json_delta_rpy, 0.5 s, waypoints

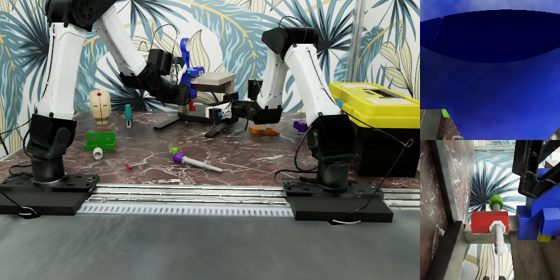R 476 -33 88, 50 87 -4, 5 2 100, 7. L 458 62 119, 85 -34 -39, -38 -92 -2, 45. Camera -658 -73 354, 95 4 -32, 4 -100 0

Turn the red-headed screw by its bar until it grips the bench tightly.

{"right": {"position": {"x": 0.0, "y": 0.0, "z": -0.3}, "rotation": {"roll": -0.1, "pitch": 0.1, "yaw": 0.1}, "grip": 0.08}, "left": {"position": {"x": 2.6, "y": -4.2, "z": 23.1}, "rotation": {"roll": 1.5, "pitch": 5.6, "yaw": -0.3}}}
